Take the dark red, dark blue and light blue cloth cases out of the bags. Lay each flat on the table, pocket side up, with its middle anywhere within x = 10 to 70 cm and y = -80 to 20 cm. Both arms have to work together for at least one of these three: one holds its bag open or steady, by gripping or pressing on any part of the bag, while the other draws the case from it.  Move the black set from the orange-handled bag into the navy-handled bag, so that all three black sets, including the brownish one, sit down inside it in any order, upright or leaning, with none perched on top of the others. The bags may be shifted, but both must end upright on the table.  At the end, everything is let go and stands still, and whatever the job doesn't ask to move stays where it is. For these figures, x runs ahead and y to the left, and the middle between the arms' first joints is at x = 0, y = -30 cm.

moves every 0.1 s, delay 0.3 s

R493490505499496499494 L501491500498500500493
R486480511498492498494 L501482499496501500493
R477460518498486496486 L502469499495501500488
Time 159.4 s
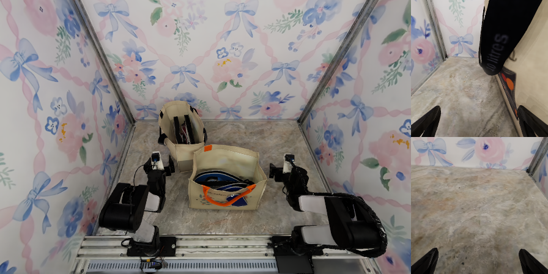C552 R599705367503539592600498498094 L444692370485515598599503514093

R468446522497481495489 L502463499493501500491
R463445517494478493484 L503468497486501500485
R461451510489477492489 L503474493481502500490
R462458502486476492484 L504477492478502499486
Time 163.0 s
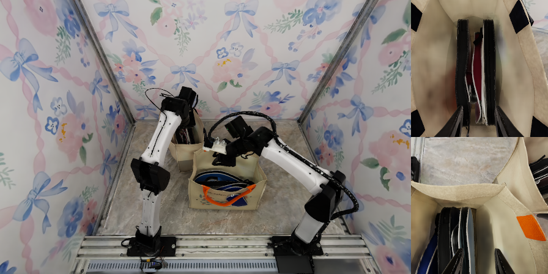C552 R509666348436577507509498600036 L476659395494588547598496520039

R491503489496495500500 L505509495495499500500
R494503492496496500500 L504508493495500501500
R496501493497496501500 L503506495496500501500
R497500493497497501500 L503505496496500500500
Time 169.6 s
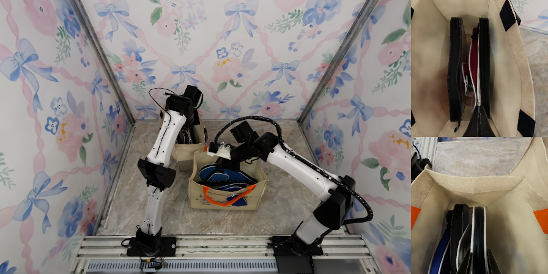C552 R512667342432574503506502600016 L480657395495588547598494521000

R497497500 L500515503496500502538
R498497500 L499530505493500504524
R498497500 L499544507489500506500
R498498500 L499538507491500505500
R498498500 L500536508493500504500
R498498500 L499535505493500504500
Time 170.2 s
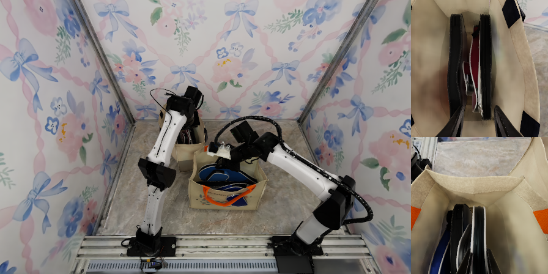C552 R512667342432573503506502600016 L480661394493590544598497521037

R498498500 L499535505496500503500
R498498500 L499530506
L500519506
L501498509507500498500
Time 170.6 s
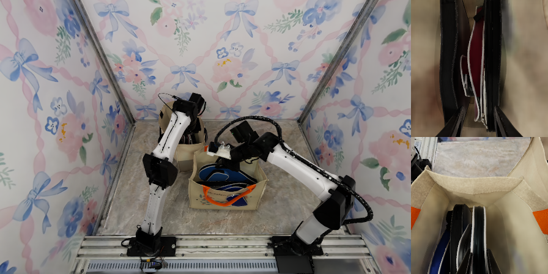C552 R512666342432573503506502600016 L480673395489593534598504521037

L502493509506500497500
L501494509505500498500
L501494508504500498462
L501494508504500498462
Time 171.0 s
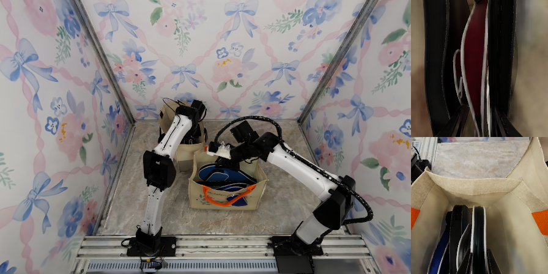C552 R512666343432573503506501600016 L480682394486594530597507521037

L502496508504500498481
L502496507503500498485
L502496507503500498485
L502496506503500498485
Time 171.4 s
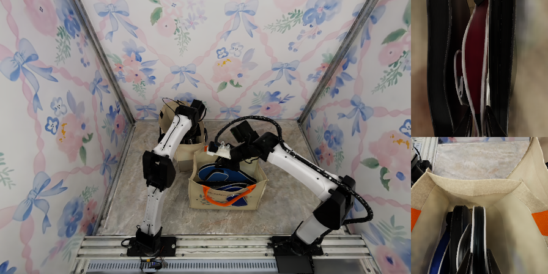C552 R512666343431573503506501600016 L479681394486594531597507522016

L502496506503500499490
L502496505
L501494497500500500490
L499493490498500501490
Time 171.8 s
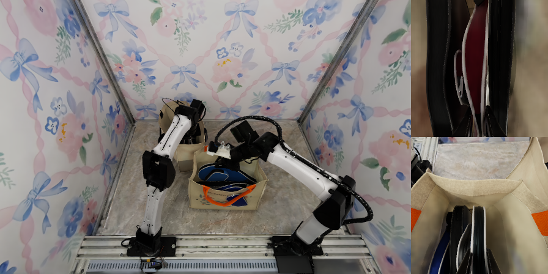C552 R512666343431573503506501600016 L479681395487594532597506522015

R497498500 L499485488
R493495500 L498477486
R492484500500501501490 L497469487500500501490
R493479499 L497470488500500501490
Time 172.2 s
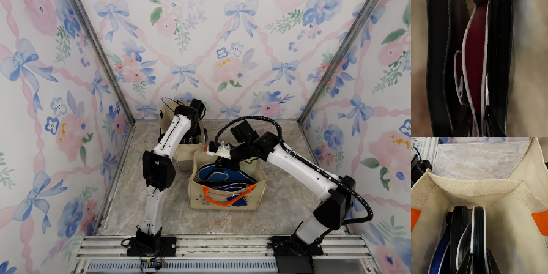C552 R512666343431573503506501600016 L479680395488594532597505522015

R498475497497503500490 L497473490501500502490
R502473496496504501490 L497473492503499502490
R505471495496504502490 L497471492506498502490
R506468495496504504490 L498467492508498503490
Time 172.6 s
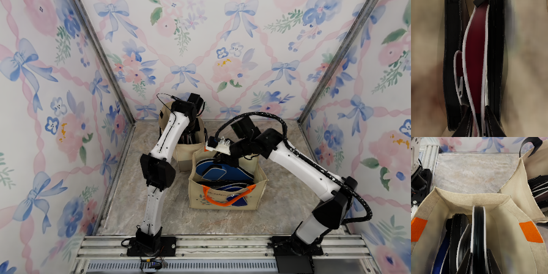C552 R509657344428569506506497600016 L479670394489593536597502522015

R505466495496502504490 L498461491511498503490
R504465495496501504490 L497453489514497503490
R503463496496501503490 L495450489516498503490
R503466497495501501490 L493440487520498502490
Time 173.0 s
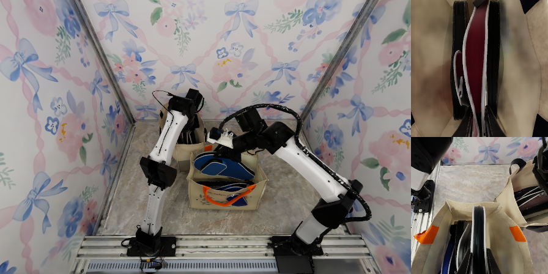C552 R509644343424565509509497600016 L479661392490591540597500523015

R505468495496502502490 L491427485523500501490
R509468492496503503490 L491421485526501500490
R514467489498504505490 L491421488527503501490
R516462490500505509490 L491422489527505503490
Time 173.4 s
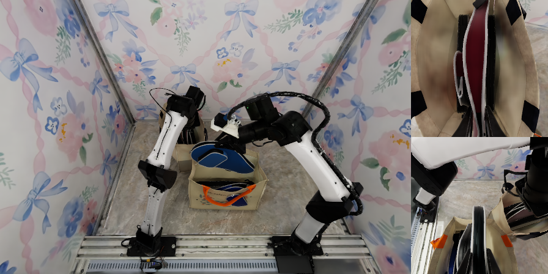C552 R509625342419557511509493599016 L479652389489587548597499523015

R517461498499508512490 L485424486526506505490
R518458504499510515490 L480425484526506507490
R515462507499509515490 L480440485521503506490
R510470506500507512490 L482455488516501505490
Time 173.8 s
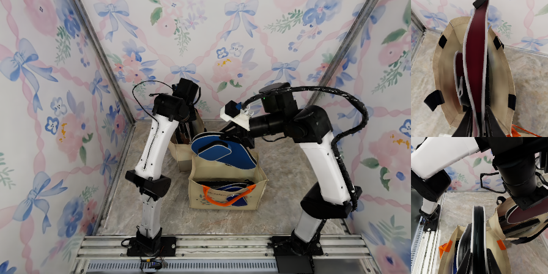C552 R513610338414549515512491599016 L477632385493574567598493518015

R504479506500505509490 L487471495511499504490
R500488510499504507490 L490483499507499504490
R500491512499504506490 L490486499506499503490
R500491513500504505490 L489485497507498502490
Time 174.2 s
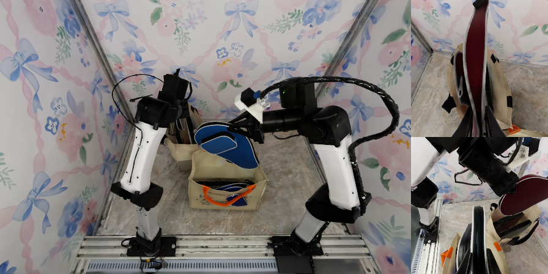C552 R518601339410539522521495598016 L473617379494562578599495512015

R501489511501504505490 L488480495508498502490
R500489509501503505490 L489476495509498501490
R499492509501502504490 L490475497510498500490
R499494508501502503490 L491477498509498500490
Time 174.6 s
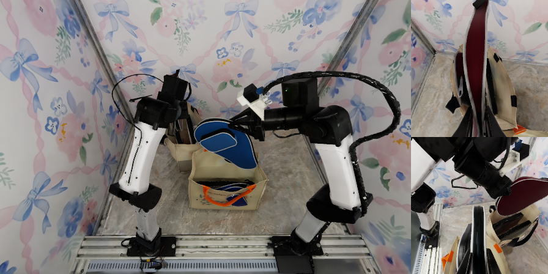C552 R519600341410537523524498597016 L472618380492563577599498511015

R498495508502502502490 L492477497509498499490
R498497508502502502490 L493479497509498499490
R497498508 L494479497508498499490
R497500508 L494481498508498499490
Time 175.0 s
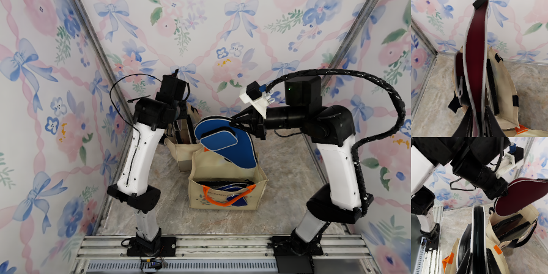C552 R519598341409534524525499597016 L471618379492562578599499511015

R499498505 L496487500505498500490
R500499504 L498494501503499500490
R501500503
R501502503 L501502502
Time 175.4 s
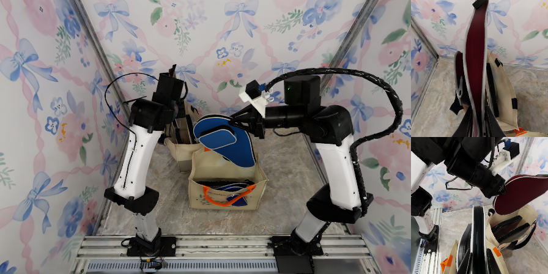C552 R519597342409533524525498597015 L469613378491558581599497512015

L501503501
L501503500
R502499499 L501503500
R502498498 L501503500
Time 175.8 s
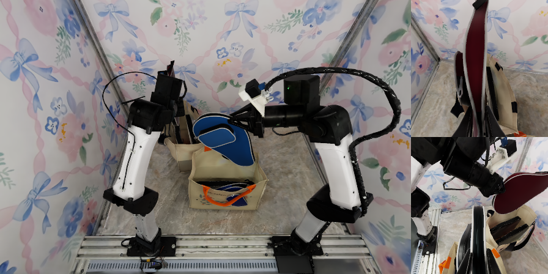C552 R518597343409532525525498597015 L469611378491556583599497513015

R501498498 L501503500
R501498498 L501503500
R501498498 L501503500
R501498497 L501503500
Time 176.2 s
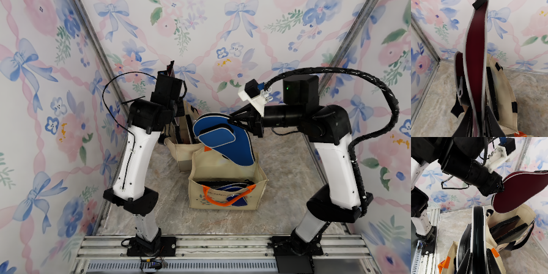C552 R518597343409533526526498596015 L469611378490556583599497513015

R501499498 L501503500
L501503500
L501503500
L501503500
L501503500
L501502500
hold
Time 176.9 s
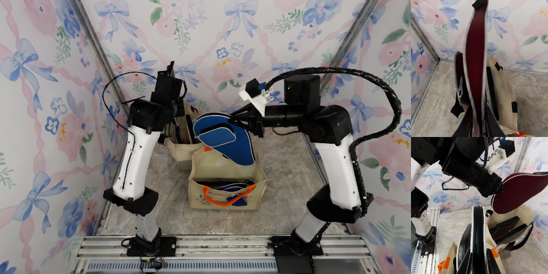C552 R519597343409532526526497596015 L469612378491556582599497513015

hold
hold
L491496499502500504490
L483492497503500508490
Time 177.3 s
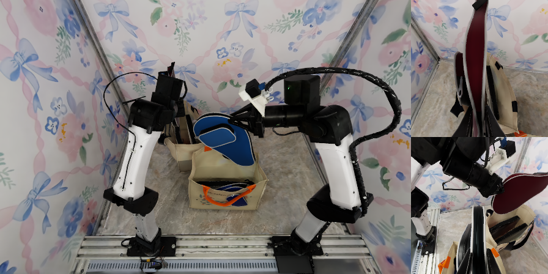C552 R519597343409532526526498596015 L469612378491556582599497513015

L468487495506500515490
L458477493510500519490
L466474493512499516490
R502501509496502502490 L466477494512499517490
R504501519493504504490 L465487496510499519490
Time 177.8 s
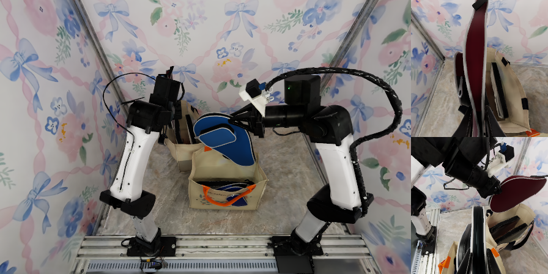C552 R519597343409532526526498596015 L464615377487558580599507511015

R503502519493504504490 L470494499507500516490
R501503526490504506490 L470501499505498516490
R499505532488504508490 L474504499505499516490
R500507539485505509490 L474511497504499516490
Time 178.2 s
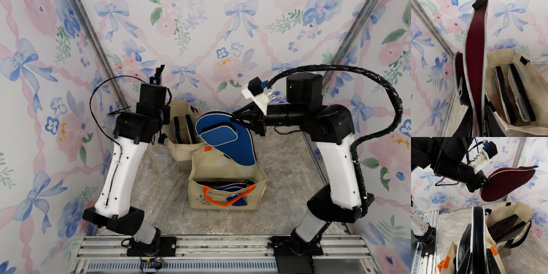C552 R521597345410532528530500595015 L453615374477552583596524512015

R499511545484505509490 L472514495504499516490
R498512545483505510490 L473514496505499515490
R499510544484505511490 L475514497505499515490
R497506531488502509490 L483502500506499511490
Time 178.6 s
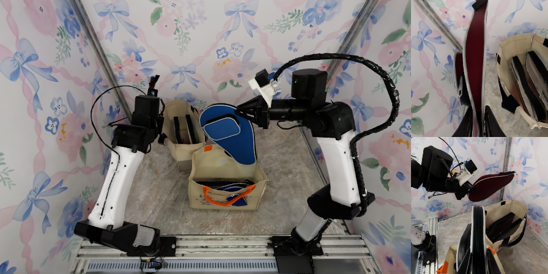C552 R525596353410529533537511592015 L444624371469551580591539510015

R498506531488502509490 L484503501506499511490
R499508534487503509490 L483507500506499511490
R503509539486504510490 L478517496505498512490
R501507531489503508490 L483508497505498510490
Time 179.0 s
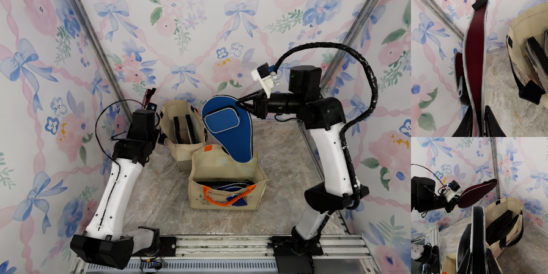C552 R527598363411526536542525587015 L438634368463550578586551508015

R502507531489503509490 L484507498505498510490
R503506531488503510490 L484507499506499511490
R505508537486504511490 L480516496505499512490
R503511533488503509490 L484508497505498510490
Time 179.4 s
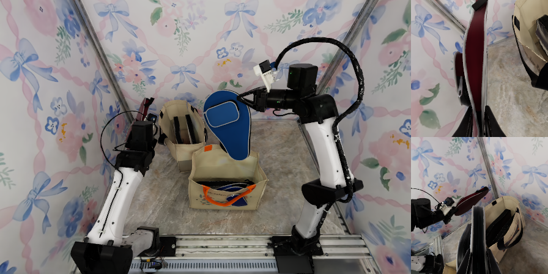C552 R529600373411524539546538580015 L432644366457549576579561505015

R502514535487503509490 L486508498505499510490
R504514534487503510490 L488509499506499511490
R507514539485504511490 L484517496505499512490
R504515533488503509490 L487509498504499510490
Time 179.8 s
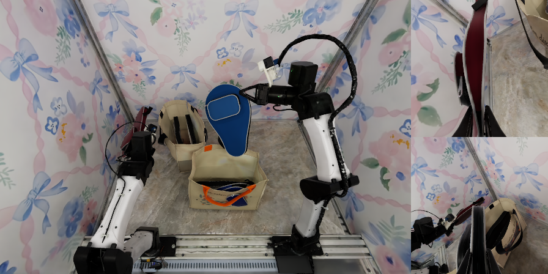C552 R533601382412521542547549573015 L428655363453547575572569503015

R505518536486504509490 L490509500504499511490
R506518535486504510490 L493509500506500512490
R509518540485505511490 L493519498505501513490
R507516533488504509490 L495511499504500510490
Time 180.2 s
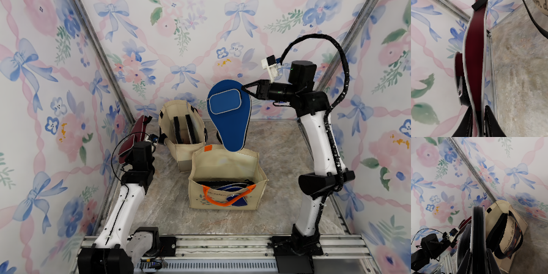C552 R536603390413518545546560565015 L424665361449545573565576499015

R507519535488504509490 L498509503504501511490
R508519536487504510490 L501508506505501512490
R511522541486505512490 L503520505504502514490
R514529546485506512490 L505527504500503515490
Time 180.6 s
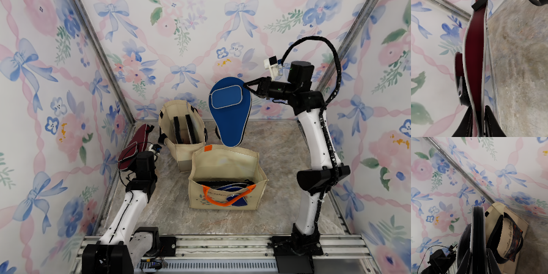C552 R539607399414516549545570555016 L423676358446543572556582493015

R515532546484506512490 L506524506500504515490
R514534545484506512490 L506516508502504515490
R508528535487504509490 L504501509506503512490
R508529533489503509490 L506498509506503511490
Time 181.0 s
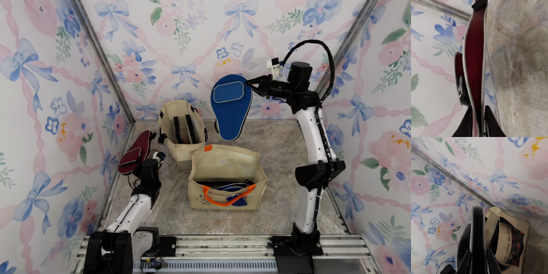C552 R544611409416513553541579545016 L424688357443540572545588487015

R509528532490503509490 L507498508506504512490
R511531534490504509490 L509505508504505513490
R509531530490503508490 L507505505503504510490
R508540531489502507490 L507503505504503509490
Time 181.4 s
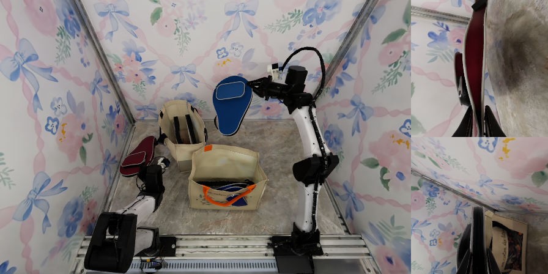C552 R548619418418514556537587533016 L425696357442537573534592480015

R507545530489502506490 L508499506506503508490
R508549531489502506490 L509504506506504509490
R507544526490501505490 L507503503505503507490
R507548524490500504490 L505504503505502504490
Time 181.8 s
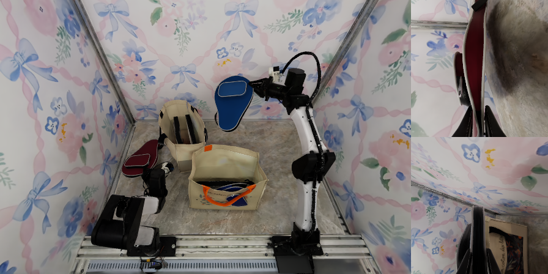C552 R552624426420512559532591526016 L427702358442533575521594474015

R506550521490500504490 L504509502504502502490
R505555521490499504490 L504515502504502501490
R503548518491499504490 L504514500502502500490
R503551517491498504490 L504511499
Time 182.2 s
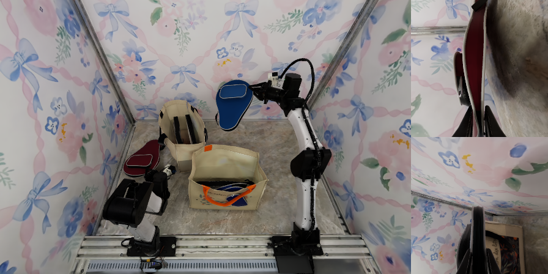C552 R554634433421513560530593519016 L429705359442528577514596476014

R503553515490498503490 L504510498
R503557515490498503490 L504512498
R502550513491498503490 L504512498
R501555511490498503490 L504511497498502500514
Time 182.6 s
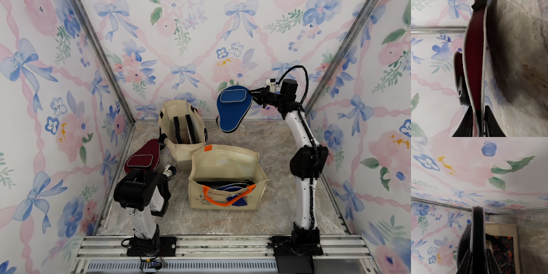C552 R556645437421515559529595514016 L429708359442524578514597480014

R500557510490498503490 L504509497497502501514
R499561509490497504490 L504509497497502501511
R499553508491498503490 L504509497496502500500
R498555506491498503490 L504512496494502498508
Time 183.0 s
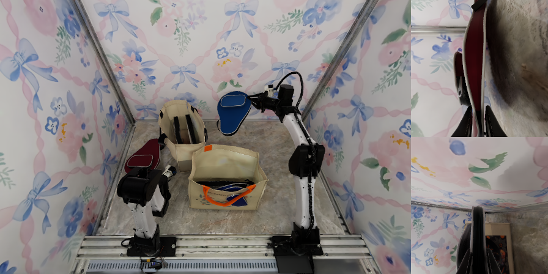C552 R557656440421518558528596508016 L429709360442523578514597481022

R496556505490498503490 L504513496492502497508
R494559505490498504490 L504514496490502495500
R494552504491498504490 L504511497491502495500
R491557501490498504490 L503514497489501493513
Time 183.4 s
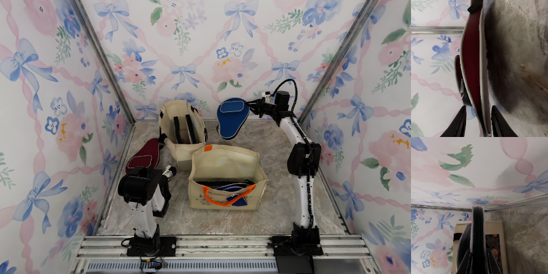C552 R558669442420521557527596503016 L429709359442524578513597480033

R489558500490498504490 L503518497486501491513
R487560500490498504490 L503520497484501490507
R489552500491498503490 L503519497485501491500
R486555498490498503490 L503520492485500492508
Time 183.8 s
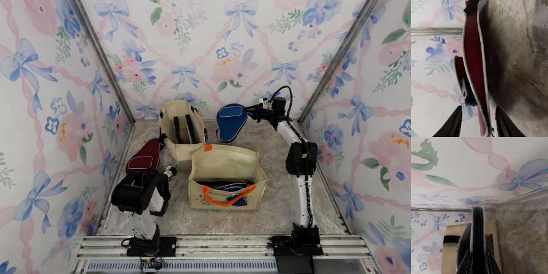C552 R557680443420522556526597498016 L430710359444531577517595475044

R484557496490498503490 L505520488485500492508
R483560495490498503490 L507516485486500492500
R486565496491498502490 L512504479489500494500
R490567496492499502490 L517493473492500496500
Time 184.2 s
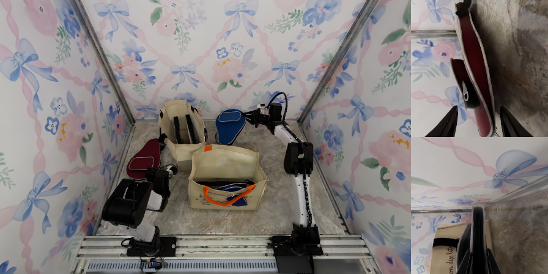C552 R556691443420524555524597494016 L431712359447542574523591465053

R494555496493499502490 L518480476493500496500
R496542496494500502490 L511476479491499497500
R496530497495500502490 L505477482488498497500
R496522497496500502514 L507478485485502496495
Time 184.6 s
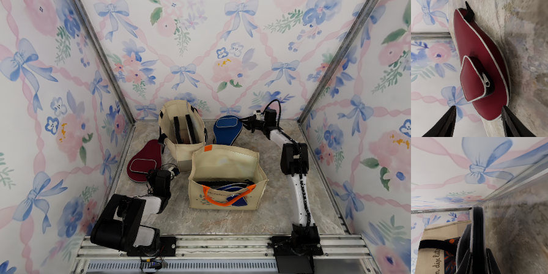C552 R554704443419525553524597490016 L436708355452547574528588462055

R496521497496500502513 L511480486482505493495
R496523496495499501511 L515480488481508491500
R496526495494499501500 L512493488483506493500
R496527495493499498507 L513494484483507492500
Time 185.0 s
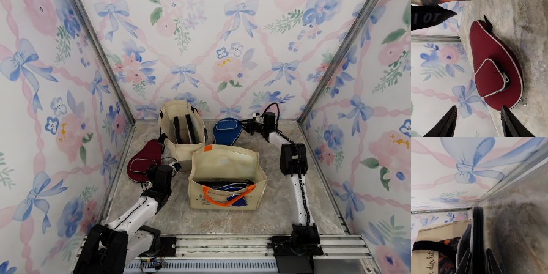C552 R554708443419525553523597490022 L440694354455549575532587463052

R496528494491499496507 L514491482482508491500
R497528494490499494505 L518477484483510488500
R497527495491499494500 L514481486488507490500
R498528495490500491514 L517486482486508491493
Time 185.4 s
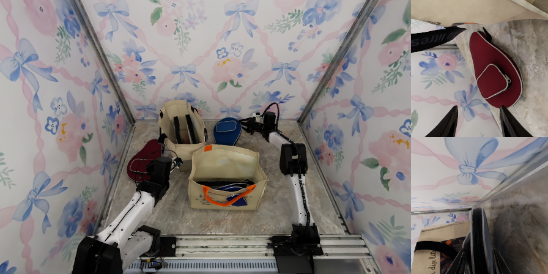C552 R553707443419524553522597490033 L444686354464558573535581453051

R499530495489500488514 L519490477483509491493
R500532495487500485507 L523481478483510489500
R503532491487500485508 L529478479483511488500
R508533486486500486507 L534484476481512489500
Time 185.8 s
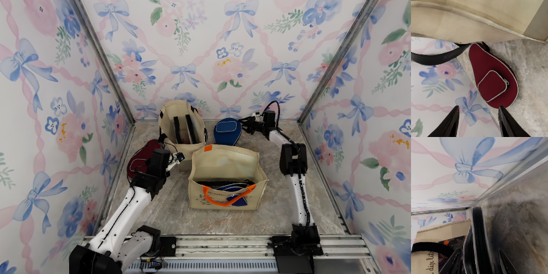C552 R553707443420530552527595486045 L449675354476565572538575446046

R511535483486500488500 L534491473480513490500
R516525481488500491500 L534492471479513491495
R519512480491500494500 L534490470479512491495
R520503481494500496500 L532491472480512492500
